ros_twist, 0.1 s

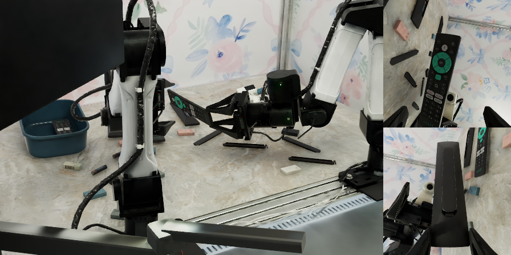R 241 10 120, 72 68 -17, 5 -29 -95, 43. L 310 93 144, 41 -90 -17, 21 -9 97, 84. Camera -829 658 639, 80 -44 -40, -48 -88 1

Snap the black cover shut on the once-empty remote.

right_twist: {linear: {x: 0.017, y: 0.038, z: 0.037}, angular: {x: 0.46, y: 0.21, z: -0.20}}
right_gripper: {position: 0.032}
left_twist: {linear: {x: 0.058, y: -0.053, z: -0.062}, angular: {x: -0.07, y: -0.02, z: 0.05}}
left_gripper: {position: 0.085}
